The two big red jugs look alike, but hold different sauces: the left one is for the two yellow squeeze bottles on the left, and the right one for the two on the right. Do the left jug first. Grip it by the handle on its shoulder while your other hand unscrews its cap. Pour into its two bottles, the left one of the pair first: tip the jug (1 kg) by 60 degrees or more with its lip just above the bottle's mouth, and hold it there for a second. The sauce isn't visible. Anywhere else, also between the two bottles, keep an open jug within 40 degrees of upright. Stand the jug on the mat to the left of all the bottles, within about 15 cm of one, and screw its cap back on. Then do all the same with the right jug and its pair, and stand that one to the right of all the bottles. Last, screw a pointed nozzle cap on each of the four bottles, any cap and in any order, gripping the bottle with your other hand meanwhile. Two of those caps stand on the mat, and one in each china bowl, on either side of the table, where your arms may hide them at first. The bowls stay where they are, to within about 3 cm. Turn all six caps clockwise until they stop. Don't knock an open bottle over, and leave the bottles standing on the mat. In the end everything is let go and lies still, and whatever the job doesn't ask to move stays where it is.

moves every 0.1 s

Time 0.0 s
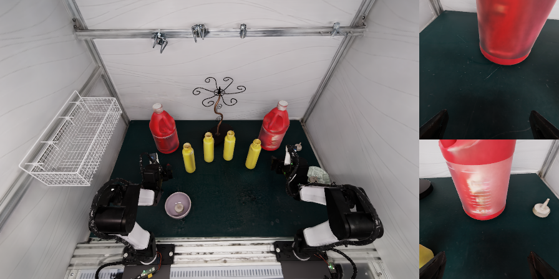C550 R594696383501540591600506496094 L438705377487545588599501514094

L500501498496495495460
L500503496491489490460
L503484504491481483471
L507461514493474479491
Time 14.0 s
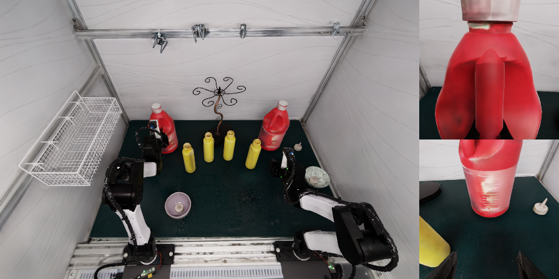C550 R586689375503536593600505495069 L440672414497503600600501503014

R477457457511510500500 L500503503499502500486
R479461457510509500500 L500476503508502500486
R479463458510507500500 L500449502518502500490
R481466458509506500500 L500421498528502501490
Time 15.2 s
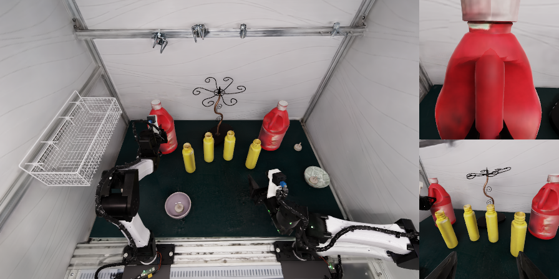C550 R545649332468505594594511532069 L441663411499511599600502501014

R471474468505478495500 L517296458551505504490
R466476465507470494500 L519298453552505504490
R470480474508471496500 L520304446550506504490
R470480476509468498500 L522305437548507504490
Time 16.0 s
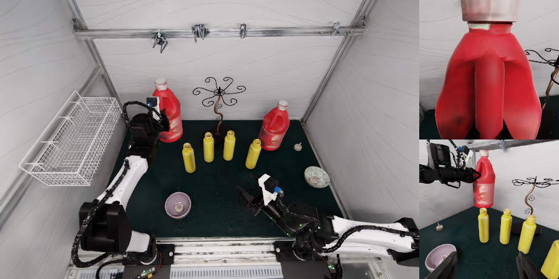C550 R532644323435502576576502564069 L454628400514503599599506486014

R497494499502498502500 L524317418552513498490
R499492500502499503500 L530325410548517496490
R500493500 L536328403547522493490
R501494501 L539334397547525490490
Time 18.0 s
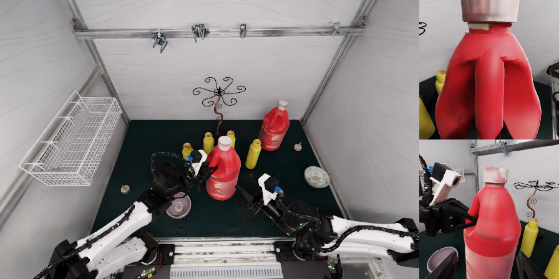C550 R532642323434499575575502566069 L510649341586507550551495414014

L502416447546510465490
L505419451544511465490
L509427454542512465490
L508433461540510466490
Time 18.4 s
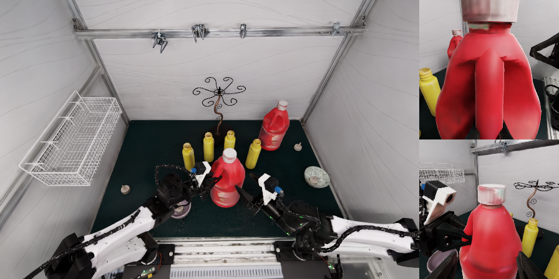C550 R532642323434499575575502566069 L513655335589502545545498411014

L506442466536509469490
L502444470533507470490
L497439475532505470490
L495428482531503470490
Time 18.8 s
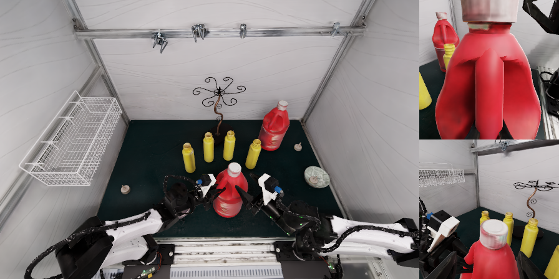C550 R532642323434499575575502566069 L517671330592506538539498408014

L494413489532501469490
L494412492530500471490
L494417493527500474490
L495425494524500477490
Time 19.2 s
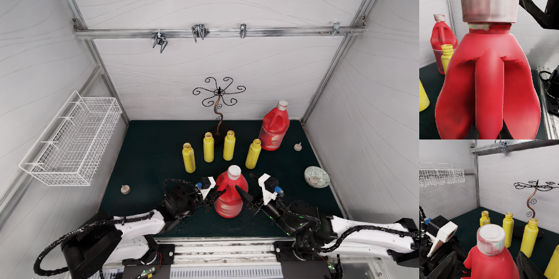C550 R532642323434499575575502566069 L517672330593503538538500407014

L497433496521500480490
L498451497516500485490
L499468498511500491490
L499486498506500496490
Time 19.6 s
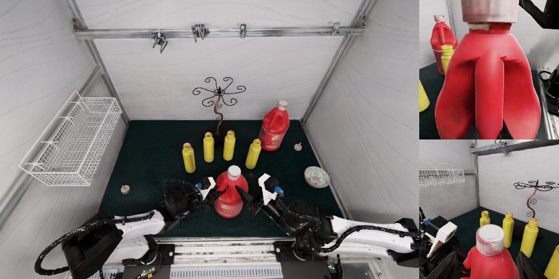C550 R532642323434499575575502566069 L517672330593503538538500407014

L498505498500500502490
L498504498
L499504498
L499503498
L498503498
L498503499
L499503498
L498503499
L498503499
L498503499
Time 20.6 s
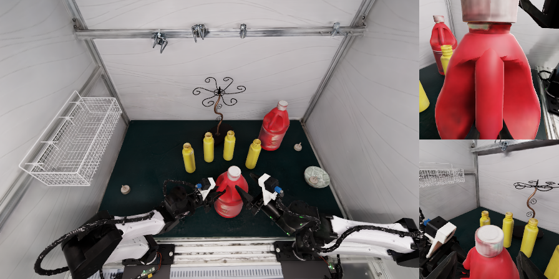C550 R532642323434499575575502566069 L517672329593503537537501407014

L499503499
L499503500
L500503500
L500502500
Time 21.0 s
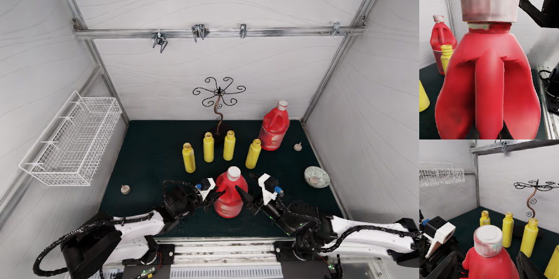C550 R532642323434499575575502566069 L517672329593503538538501407014

L500503500
L500503501
L500502501
L500502501
L500502501
L500502501
L500502500
R492499505500498502500 L500502500500500500532
R484498511501497504500 L500502500500500500532
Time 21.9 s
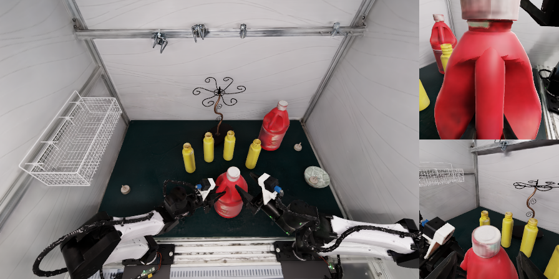C550 R532642324435499576576502565069 L517673329593503538538501407021

R480501517501497503500 L500502501500500500524
R479503516501497503500 L500501501500500500500
R483501513501497503500 L500500500500499500500
R485499510501497504500 L499499500499498501500
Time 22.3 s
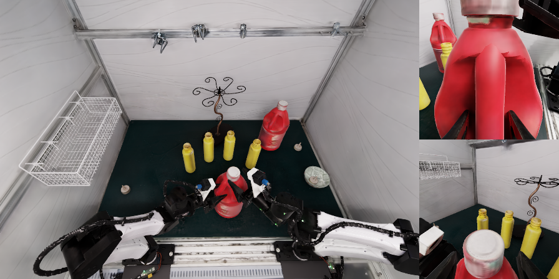C550 R526647331435502576576500565069 L517673329592504538538501408044

R489498508501498504500 L499497500500497500500
R491498506501499503500 L499495500
R494496502501499504500 L500494500
R496495500501499504500 L500494499
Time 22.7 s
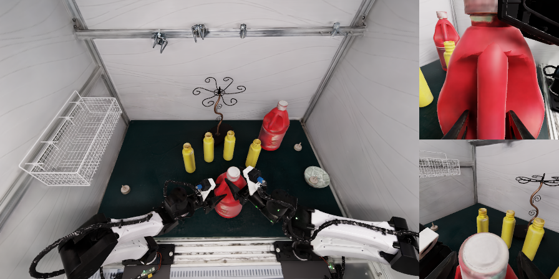C550 R524648333435503576576500565069 L516673329591506541541501409044

R498493500501499504500 L501494499
R498495500501499503500 L501494499
R498496500501499503500 L501494499
R498496499 L501494499
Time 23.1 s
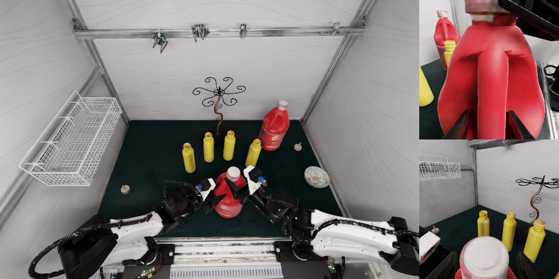C550 R524647333435501576576501565069 L516674329591506541541501409044

R499498499 L501494499
L501494499
L501494499
R500503500 L501494500
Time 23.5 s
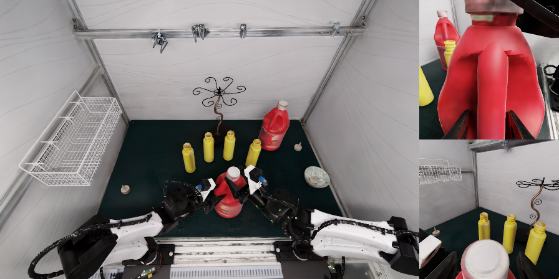C550 R524646333435499576576502565069 L516674329591506541541501409044

R500503500 L501494500
R500502500 L501494500
L501494500
L501494500
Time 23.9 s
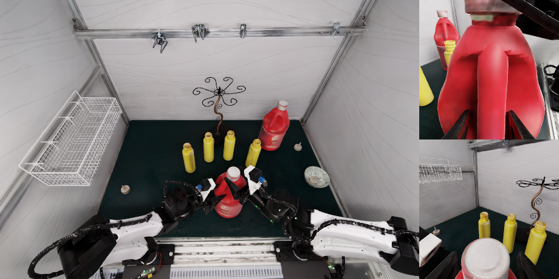C550 R524646333434499576576502565069 L516674329591506541541501409044

R500501500500500500474 L504496501501501498460
R499501501500500500474 L506498501501502498460
R499501501500500500486 L506499502501502499475
L505500502500501499483
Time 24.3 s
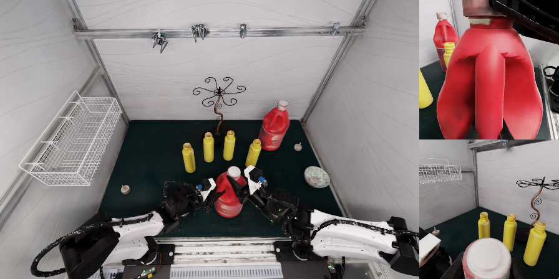C550 R524646333435499576576502565047 L517673329591505541540502409015

R497501498499498499500 L505499499500502499485
R494502496499496499500 L505499497500504499485
R490502490500486499506 L505499495500509499485
R485502484500477498500 L506498493501514499490
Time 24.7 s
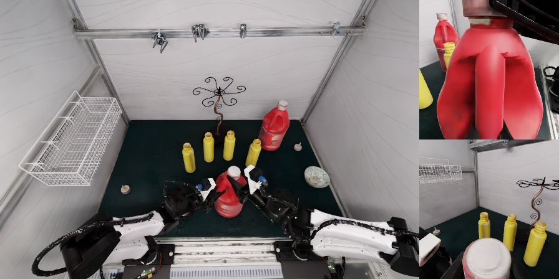C550 R524646334433499574574502567047 L517673330592504540540501408014

R485501478501463499500 L506499490501522500490
R485500471501453499500 L506499488501528500490
R488498469502448499500 L505499488501530500490
R490497468503447499500 L504500487501531500490
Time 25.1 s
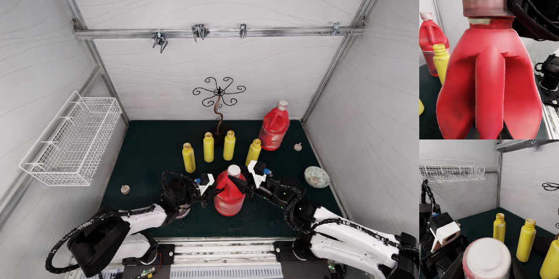C550 R524646334414499550550502586047 L516673332597505524524502403014

R493497468503448499500 L503501487501531500490
R495496469503448499500 L502502487500532500490
R496495473502450499500 L500503489500531500490
R499495475502451498500 L500503489500530500490
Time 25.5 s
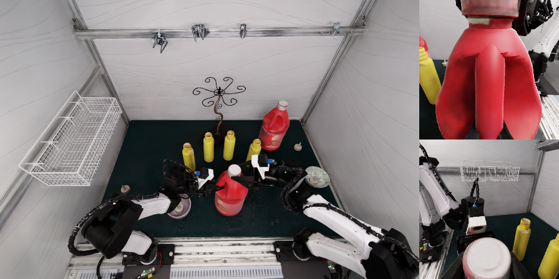C550 R524646334401499512512500599047 L516673334600505502502501400014

R500495480501457498500 L500503490500527500490
R501495485500463498500 L501503493500524500490
R500495490499474499500 L501502495500518500490
R498495495499483499500 L501501497501513500490
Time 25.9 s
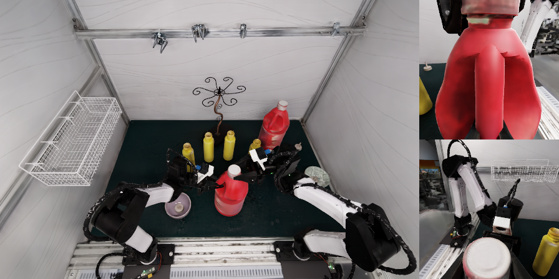C550 R524646333402500481481501598047 L517673335599505484484501401014

R498492496498490499500 L501501497501508500490
R498489497497494499500 L501501496501506500490
R498484497497497499500 L501501497500505500490
R498479498497498499500 L501501497500504499490
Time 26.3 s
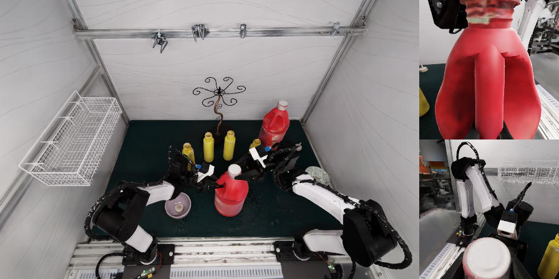C550 R524644333403500475475501597047 L517673335598506481481502402014

R498478499498499499500 L501501498500503499490
R498478499500500500500 L501501498500503499490
R498483498 L501501497500503499490
R499488498 L501501497
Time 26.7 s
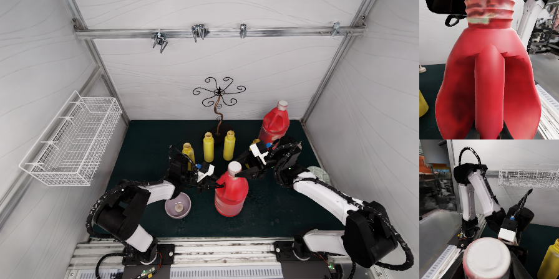C550 R524640333404500473473501596047 L517673335598505480480501402014

R499491499 L500501497
R499491499 L500501498
R499491499 L500501498
R499491499 L500501498
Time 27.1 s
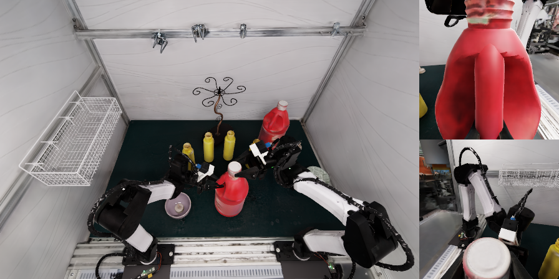C550 R524640333404500473473502596047 L517673335598505479479502402014

R499492499 L500501498
R499495500 L500501498
L500501498
L500501498
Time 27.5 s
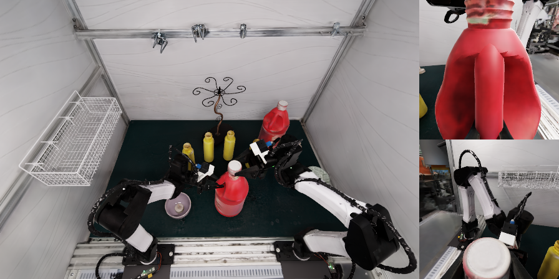C550 R523638332403500474474502597047 L517673335598505479479502402014

L500501498
L500501498
L500501498
R503498510499508499500 L500493498504502498490
R507497520497516498500 L500484497508503496490
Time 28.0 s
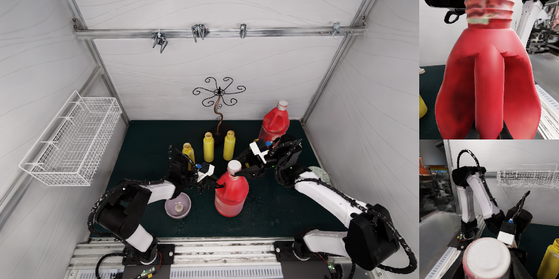C550 R523638333403500477477503597047 L517673335598504479478502402014

R519489536497530498500 L500476496512504494490
R530482549498541499500 L500468495516505492490
R539477555499547499500 L500460498516504492490
R543475555499548499500 L499451500515502492490
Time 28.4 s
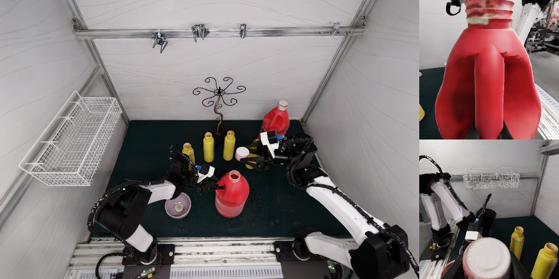C550 R532631345401500515515503599047 L517673333597504475475504403014

R542478549499543500500 L501436507513494493490
R539481543499538500500 L502421512514486494490
R529488530499526500500 L502409521517476493490
R520490520500517500500 L501403529519469492490
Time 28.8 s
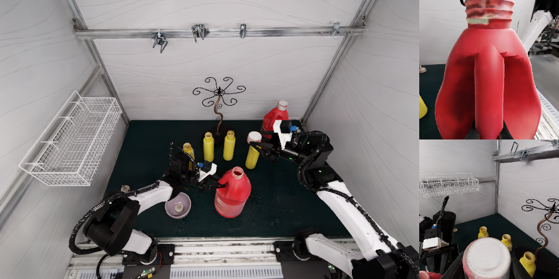C550 R542624355412500547547502588047 L518665333598509485485501401014

R512495511501509500500 L497407533517465491490
R507497506501505500500 L495411534514462491490
R505498504501503500500 L492412534512461489490
R504497502 L489407534512460487490
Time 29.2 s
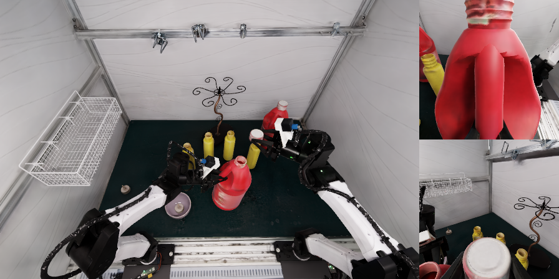C550 R543624357414501551551503586047 L519661338597518513514498401014

R503496502 L486399534513460484490
R503496501 L483390534515459481490
R503496501 L480385534515458478490
R502496500 L478381533515458475490
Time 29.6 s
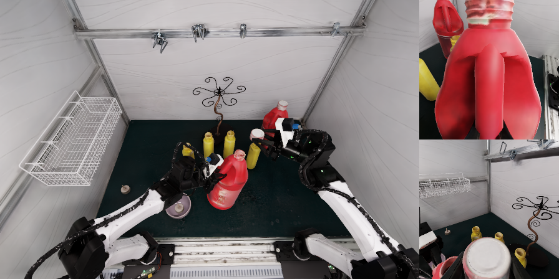C550 R544623358415501553553503585047 L518662341586532540544494410014

R501497500 L475381533513457473490
R499498499 L473382533512456472490
R499498500 L471385532511455471490
L470388531510453469490
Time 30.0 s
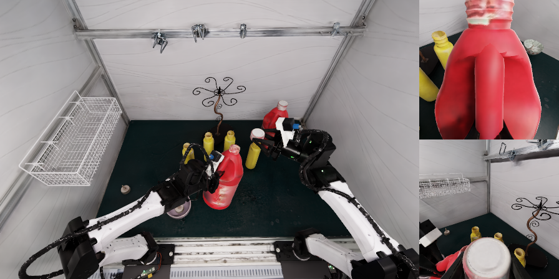C550 R544623358415500553553503585047 L515661344567543561569493428014

L469394530510452469490
L469402530510451469490
L468411531510450470490
L466420530510449471490
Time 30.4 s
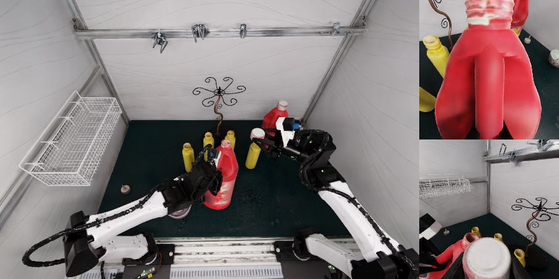C550 R544623358415500553553502585047 L512659345544548576589492454014

L463426527511448473490
L461429524513447474490
L459431522517448476490
L457433520520448478490
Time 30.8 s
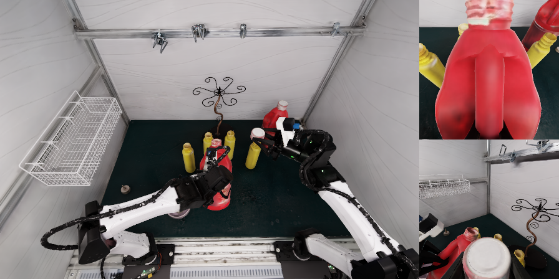C550 R544622358415500553553502585047 L508660346516553583599492486014

L454435519523449482490
L453436517524451486490
L451439517525455491490
L450441516524459497490
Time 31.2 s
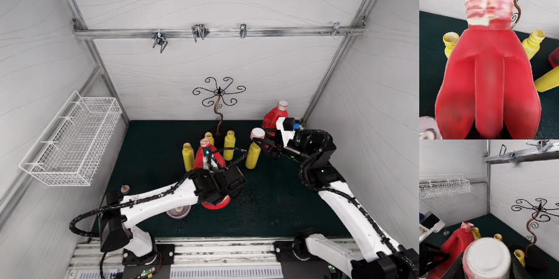C550 R544622358415500553553502585047 L503660347488555583598492519014

L451447519518465501490
L453452522511471505490
L461465528503481498490
L470479531496489491490
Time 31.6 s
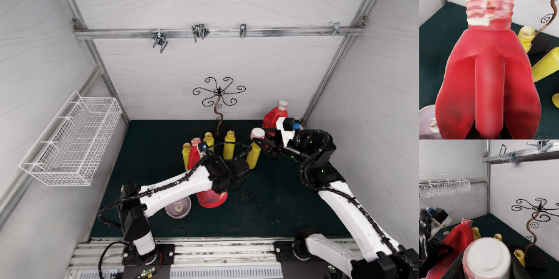C550 R544622358415500553553502585047 L498661351471563572592497540014

L476488521490495487490
L483490512486498485490
L488481505484499485490
L490472502483500484490
